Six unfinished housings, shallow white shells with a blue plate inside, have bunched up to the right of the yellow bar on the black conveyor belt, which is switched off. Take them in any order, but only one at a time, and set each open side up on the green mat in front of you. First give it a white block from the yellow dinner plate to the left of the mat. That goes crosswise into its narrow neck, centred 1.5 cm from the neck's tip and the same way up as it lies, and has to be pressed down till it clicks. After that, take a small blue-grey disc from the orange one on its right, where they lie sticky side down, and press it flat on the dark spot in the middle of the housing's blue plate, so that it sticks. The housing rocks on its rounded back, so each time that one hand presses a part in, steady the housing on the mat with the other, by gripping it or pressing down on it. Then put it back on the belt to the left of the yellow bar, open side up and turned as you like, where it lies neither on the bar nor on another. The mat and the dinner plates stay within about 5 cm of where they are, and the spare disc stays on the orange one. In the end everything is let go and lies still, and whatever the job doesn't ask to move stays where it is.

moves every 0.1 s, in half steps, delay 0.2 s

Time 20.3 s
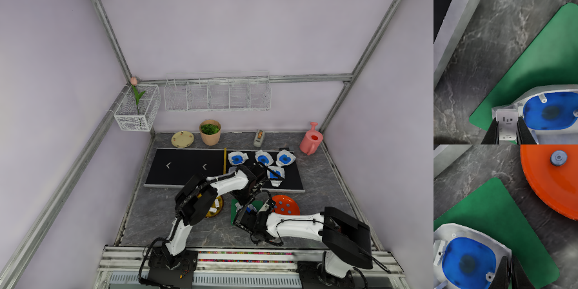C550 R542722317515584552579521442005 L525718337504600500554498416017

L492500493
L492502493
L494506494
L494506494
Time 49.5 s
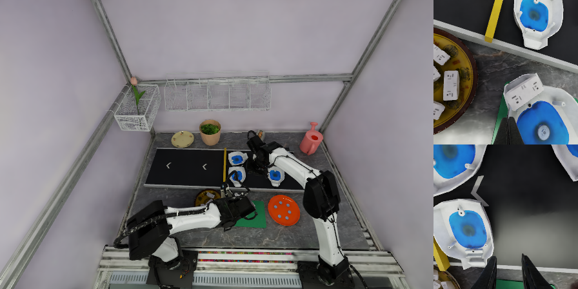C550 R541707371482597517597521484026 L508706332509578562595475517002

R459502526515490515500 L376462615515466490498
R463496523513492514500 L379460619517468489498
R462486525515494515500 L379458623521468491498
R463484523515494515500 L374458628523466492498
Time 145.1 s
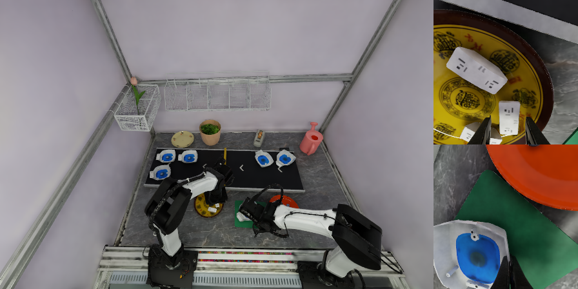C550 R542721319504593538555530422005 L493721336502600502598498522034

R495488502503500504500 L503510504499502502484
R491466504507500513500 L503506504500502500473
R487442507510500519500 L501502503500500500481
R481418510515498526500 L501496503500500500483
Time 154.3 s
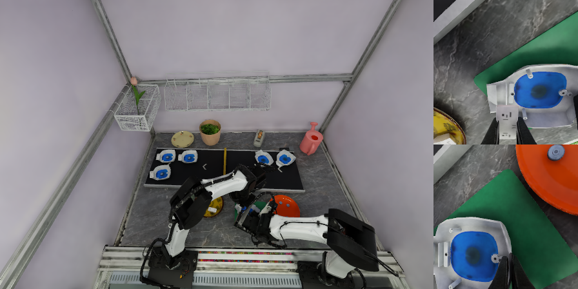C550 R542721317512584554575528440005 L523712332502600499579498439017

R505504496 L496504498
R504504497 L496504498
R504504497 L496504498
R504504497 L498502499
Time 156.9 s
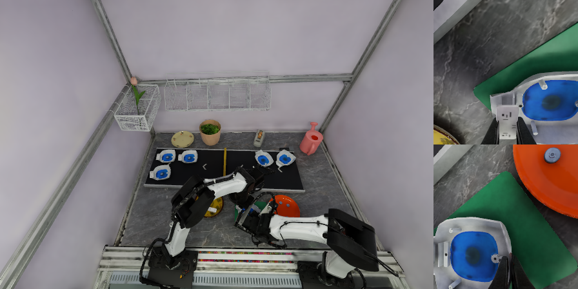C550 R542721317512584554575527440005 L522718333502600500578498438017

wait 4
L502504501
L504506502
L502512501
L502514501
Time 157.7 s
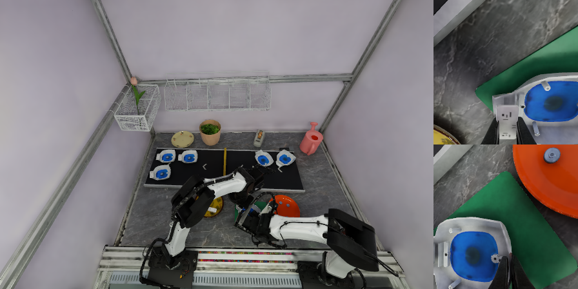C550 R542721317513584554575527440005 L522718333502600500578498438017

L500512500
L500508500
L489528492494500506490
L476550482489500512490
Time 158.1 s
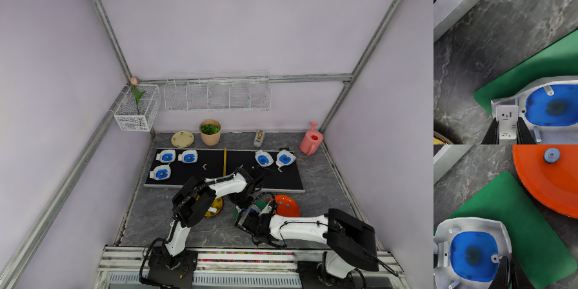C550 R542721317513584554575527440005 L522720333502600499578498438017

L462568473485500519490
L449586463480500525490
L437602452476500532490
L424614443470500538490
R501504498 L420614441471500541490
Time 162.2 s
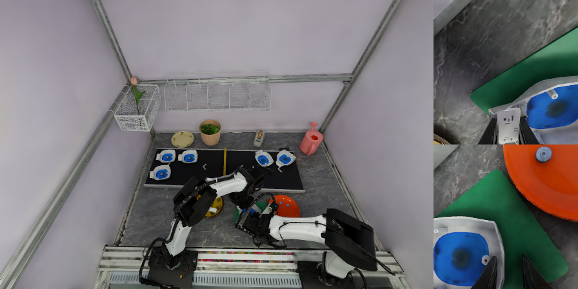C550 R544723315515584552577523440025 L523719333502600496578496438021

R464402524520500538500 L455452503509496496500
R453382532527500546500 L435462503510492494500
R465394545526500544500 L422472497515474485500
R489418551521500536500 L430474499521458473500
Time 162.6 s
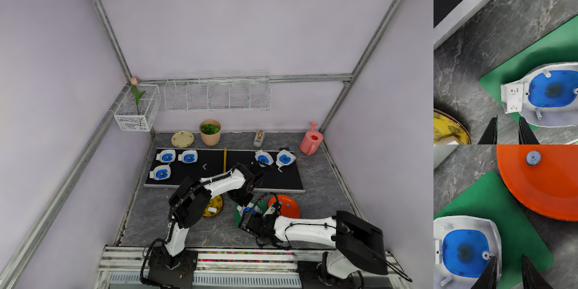C550 R546719313512586550576525440025 L519713333503600497579496438021

R535442557504506530500 L460472499536432463500
R559450564491508529500 L488470505547412455500
R566446567478516536500 L523470508557398453500
R561446565470518538500 L544470508561390454500
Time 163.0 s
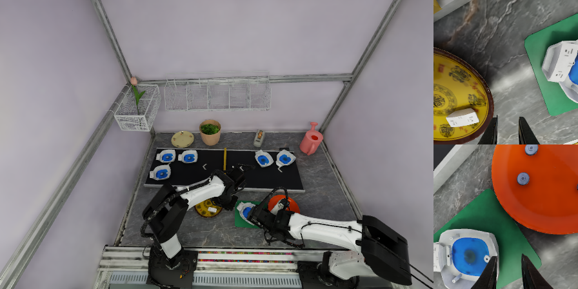C550 R553714316508589546573527437025 L504712329509599506590494457021

R551448562463522544500 L560472507564390457500
R539444567463526548500 L559472509566388463500
R533446573464534553500 L557474513560400469500
R534454575465538556500 L551482511554412475500
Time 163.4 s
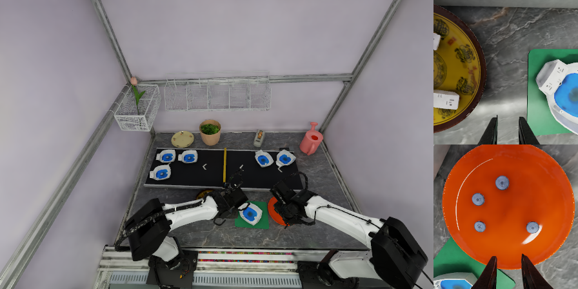C550 R573713321501599513553510416025 L509711323513590542599486501021

R528474574478536549500 L545484518544434478500
R523492576491530543500 L536488517535452482500
R510506565505518528500 L517490514525468488500
R502510563517508516500 L508490511518480492500
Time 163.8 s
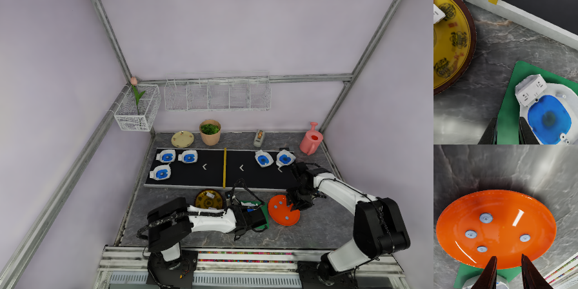C550 R581713326480597487530494405025 L516713322502581559594478527021

R499496565527502505500 L505486507513490493500
R500490568531500501500 L506482506510494494500
R501486566532500499500 L505484503509498496500
R503486565531500497500 L505484503506498497500
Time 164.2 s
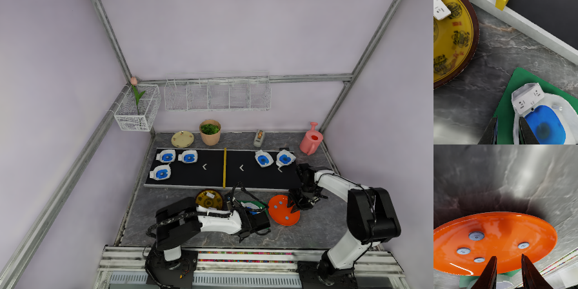C550 R582717325470593479525487404025 L517714324498577563590474535021

R504486564531500497500 L506484501506498497500
R506486565532500495500 L506484501506498497500
R505486562530500496500 L506486501506500497500
R505484555527500496500 L505488503
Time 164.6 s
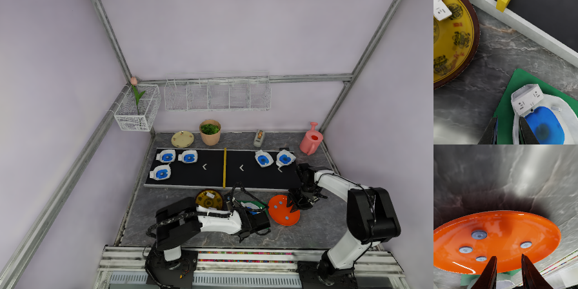C550 R581717326469593481525489404025 L517714324498576564590473535021

R503484545522500496500 L505490503
R503486529515502497500 L504490502
R501492514508502498500 L504492500
R502496505 L503494499
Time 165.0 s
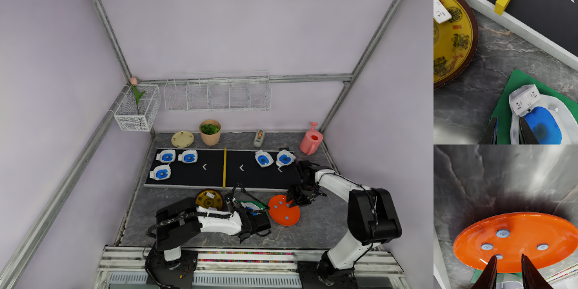C550 R582716332470595490525498403025 L518713324498575566589472535021

L500496500
hold
hold
hold
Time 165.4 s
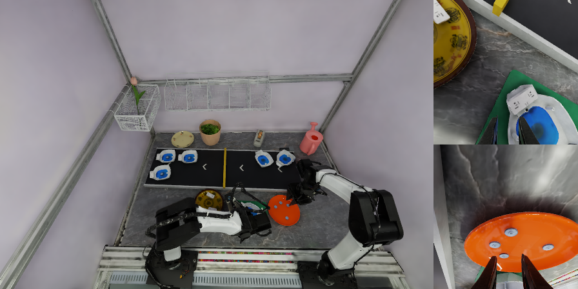C550 R582715334471595493525501403025 L518713324499575566589471535021

hold
hold
hold
hold
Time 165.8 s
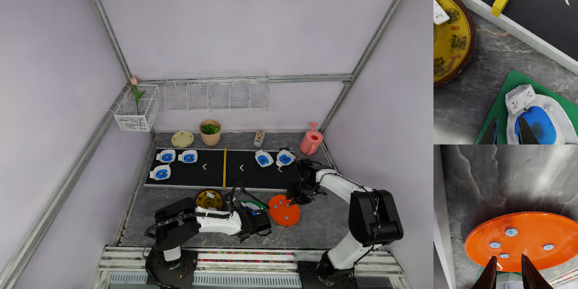C550 R582715333471595493525500403025 L518712324499575566589471535021

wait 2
R498516499 L507510492498500499500
R495532502502500501500 L515518485497500496500
R496542498 L514530487
R496552491497498501500 L510540490497498501500
R498544487 L507544495
R498536492 L503542495
R499532490 L504534497
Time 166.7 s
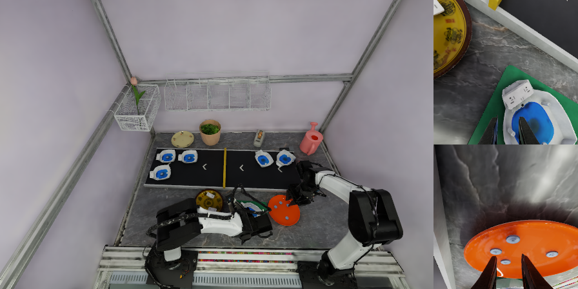C550 R582719334471596494524502403025 L520715323499575566589470535021

R500532487494498499500 L504532497
R501536482492498498500 L500534496
R501534482492498498500 L497534496497500505500
R501530482492498498500 L494530494497500505500
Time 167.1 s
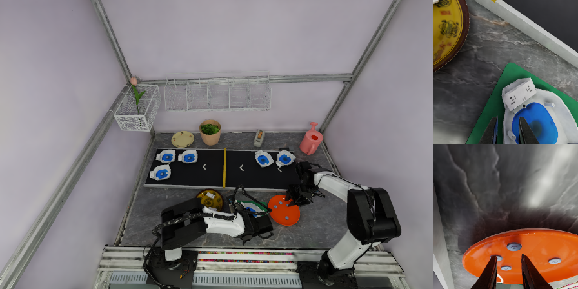C550 R582720334471596495524502403025 L521716323500575566588469535021

R500526484494498499500 L492526493497500505500
R500524487494498499500 L492524493496500507500
R499524486494498499500 L489524494496500507500
R499524486494498499500 L489524494496500507500
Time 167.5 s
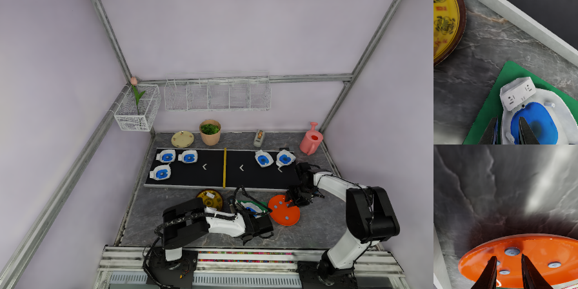C550 R582721334471596494524501403025 L522717323500575566588468535021

R499522486494498499500 L492522493497500505500
R500518487 L496514495
R499510493 L499508497
R499510493
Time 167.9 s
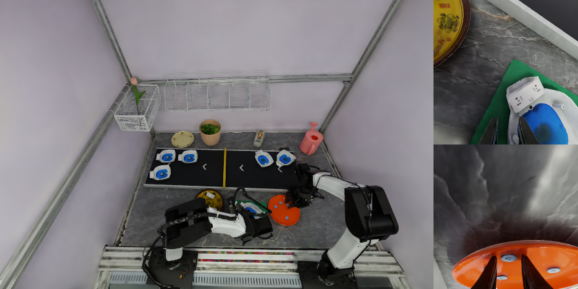C550 R582723333471595492524500403025 L520720323498575566589471536021

R499510493
R499510493
R499510493
R499510493
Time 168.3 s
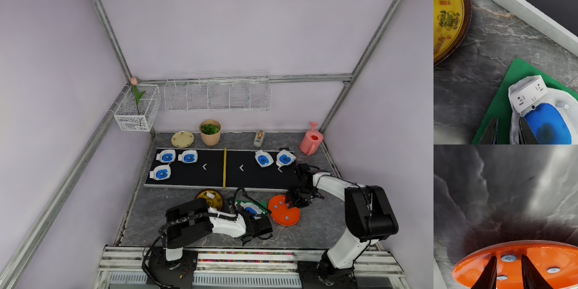C550 R582723333471595492524500403025 L520720323498576565589471536021

R499510493
R499510493
R499510493
R499510493
R499510493498500499485 L500498500500502500478
R499510493498498499485 L500498500500502500478
R499510493498498499491 L500498500500500500494
R501508494
R501502494
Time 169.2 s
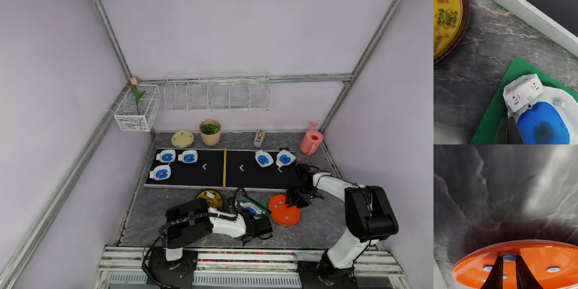C550 R582723333471595492524500403014 L521720323499575566588470536002

R501498494 L500500500
R501464494496500498507
R501430494 L498502499
R495414493498498499500
R488404501503496499500
R455420494506484501500
R426442485506474501500
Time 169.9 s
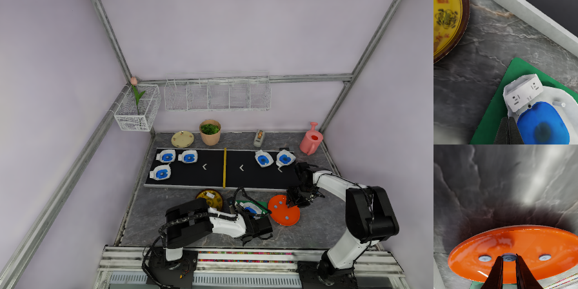C550 R581719331472595489526496403014 L521720323499575566588470536002

R381456472505458503500
R352460470508448502500
R335460472509444505500
R332466475509442505500
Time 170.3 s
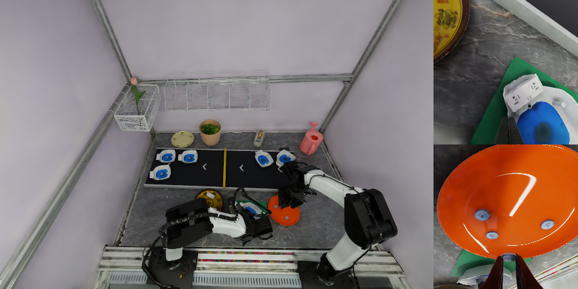C550 R567714327475596484545497411014 L521720323499575566588470536002

R360478481507454504500
R384484487506462506500
R433492498504480505500
R463496505503490504500
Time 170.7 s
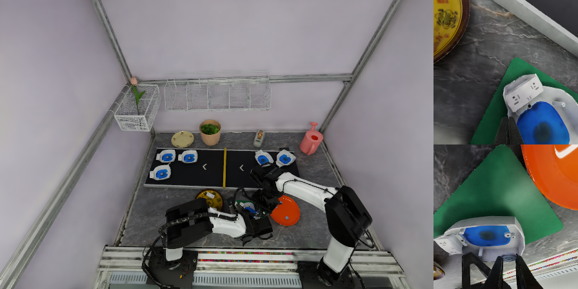C550 R540713321480596480573501431014 L521720323499575566588470536002

R487490511
R491482513504500505500
R489478512505500507500
R489476512505500507500
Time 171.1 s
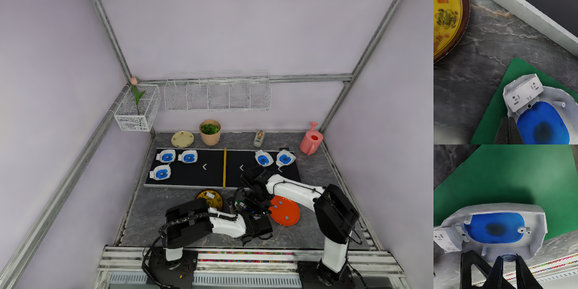C550 R535716319483596478577499436014 L521720323499575566588470536002

R489476512505500507500
R490476510503500506500
R492476511503500506500
R493478510503500506500
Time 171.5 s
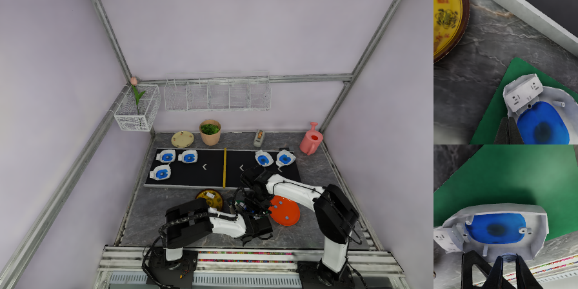C550 R535715320482596479577500436014 L521720323499575566588470536002

R497484505
R500488500
R500488500
R500490500
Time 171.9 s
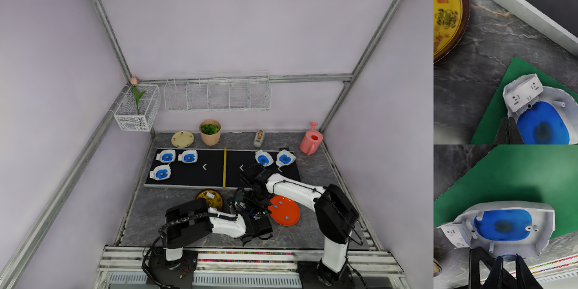C550 R534714321481596480577501436014 L521720323499575566588470536002

R499492502
hold
hold
hold
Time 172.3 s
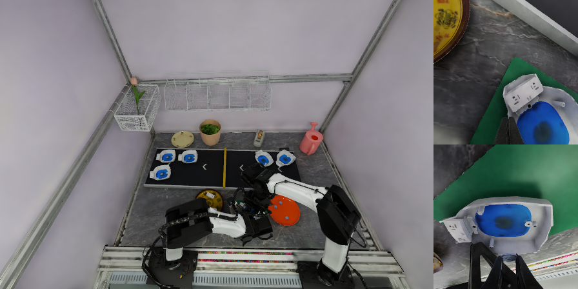C550 R534713320480596480577503436014 L521720323499575566588470536002

hold
R499512506497498496500
R497520514496498495500
R497534519496500495500
R500552516494500494500
R506560506492502493500
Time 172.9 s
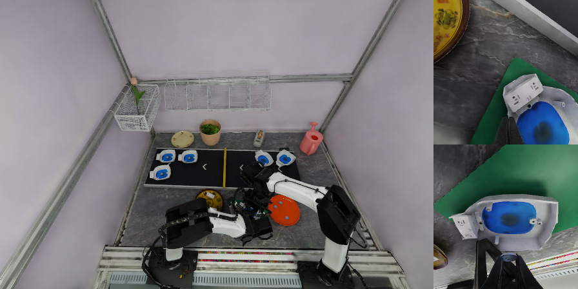C550 R532711322479596481577504437014 L521720323499575566588470536002

R506558501494500494500
R505546498496500495500
R507542495494500494500
R508540493494500494500
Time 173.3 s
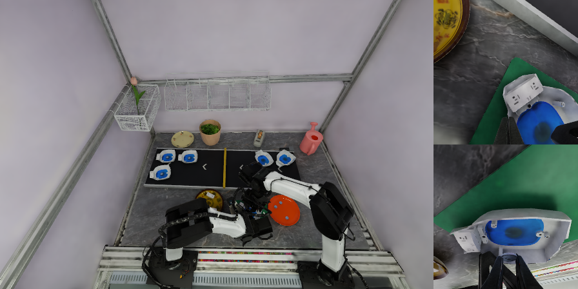C550 R532716324480596480577503437014 L521720323499575566588470536002

R511540492494500494500
R511540492494500494500
R512542491493502492500
R511542492493502492500
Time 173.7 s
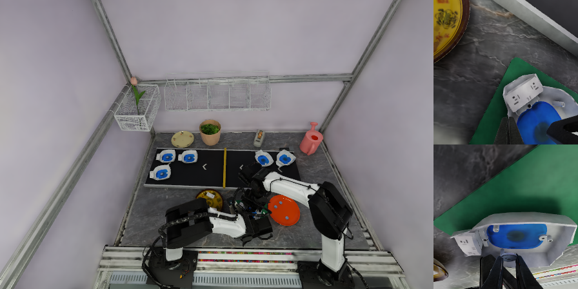C550 R532717324480596480578503437014 L521720323499575566588470536002

R512542491493502492500
R512540491493502492500
R512540491493502492500
R512538491493502492500
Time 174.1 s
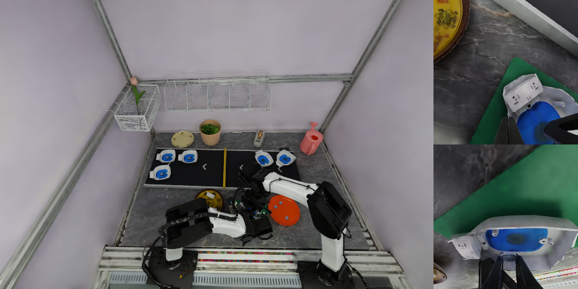C550 R532718324480596480578503437014 L521720323499575566588470536002

R512538491492502493500
R512536491492502493500
R512536491494502494500
R512530491495502493500
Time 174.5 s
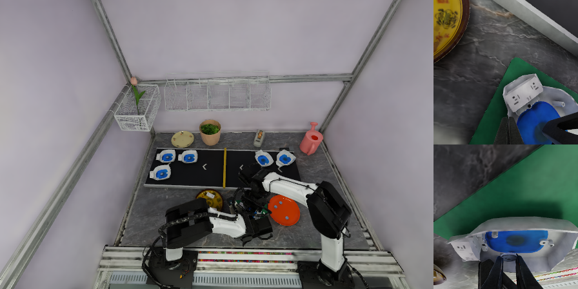C550 R532718324481596479578502437014 L521720323499575566588470536002

R506516497
R504506502
R504506502
R504506502
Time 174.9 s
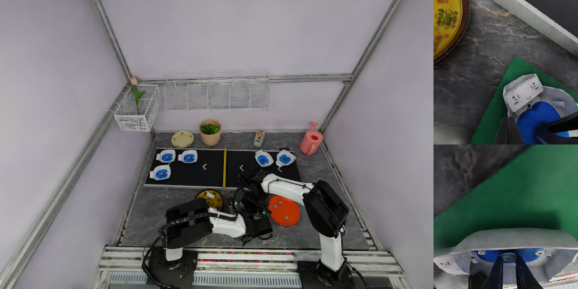C550 R533722322482596477578499437014 L521720323499575566588470536002

R504506502
R504504502
R504502502
R504498502
R504498502
R504498502
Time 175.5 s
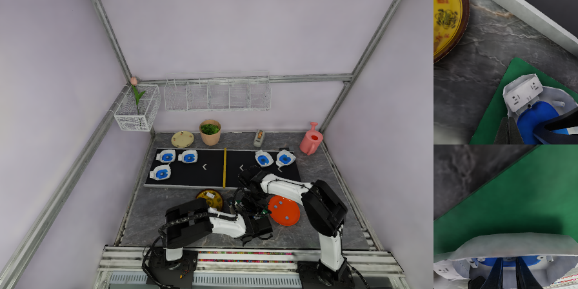C550 R533723322483596476577498437014 L521720323499575566588470536002

R504498502
R504498502
R504498502
R504498502
R502498501
hold
R512516495498498495500
R520534488495498488500
R524540486494498485500
R527546483493498483500
R527546483493498483500
R527546483493498483500
R517528489497498489500
R507510495497500496500
R504506497499500497500
R500498500500500500500
R500480500500500500518
R500462500500500500518
R496420503501500503511
R486380504501500507500
R489376512505502507500
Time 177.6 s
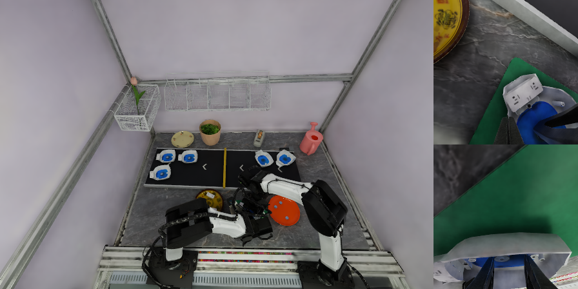C550 R535722322487596476577495437031 L521720323499575566588470536002

R498392517508504507500
R529430547520514497500 L500498500
R549458581531522489500 L500494500
R568464630548534483496 L500462500
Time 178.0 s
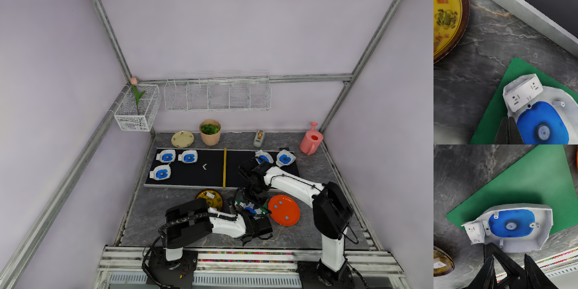C550 R535708327487597482576498435031 L521720323499575566588470536002

R576458666562540479500 L500430500
R580454689569544474495 L496394503
R583460695570548467500 L504364514506496494498
R582474690564550462500 L485374540511488488498
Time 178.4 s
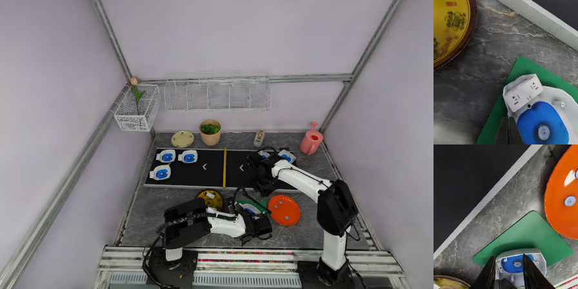C550 R548705345499600504563503423027 L518719321496578563590476536002

R580486680556550460500 L455404558513482489498
R564488651546542466500 L402442585513470493498
R547486623539534474500 L371460603512462495498
R525496580528522486500 L359464615513458493498
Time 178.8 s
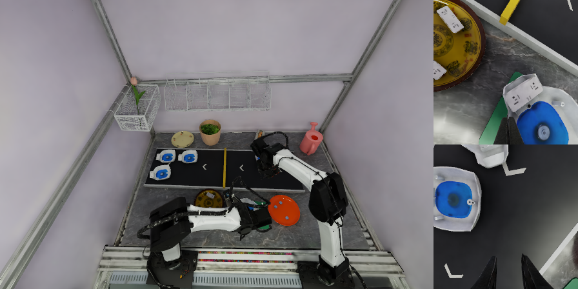C550 R562703373525592530544517412026 L513706325493579561588476540002

R506508551519512494500 L366460618517460489498
R497520526512504499500 L374460620520462488498
R490524518507502504500 L377460622522464489498
R489522512504500505500 L377458627524464490498
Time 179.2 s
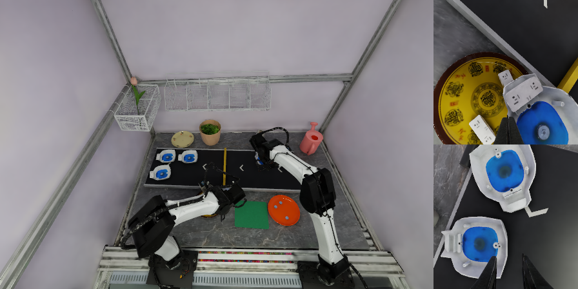C550 R568704385539584537536523409026 L485707339475580555576481562002

R488516509502498505500 L373458629524466493498
R487514507 L372458631528466495498
R488514505 L373462634528464499498
R488514505 L400472626528470499498
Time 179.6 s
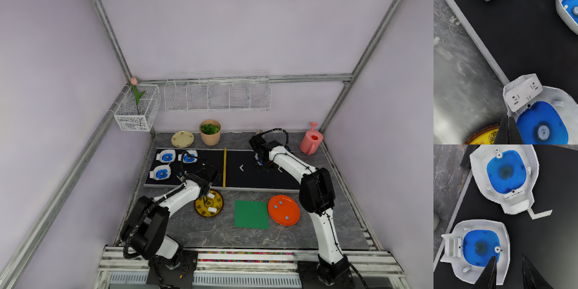C550 R568706386540583538535525410026 L461707352464581547559481578002

R488514505 L423478617532476499498
R489512503 L459482589531486501498
R490508501 L478482570529492502498
R491504500 L490468561529494502498
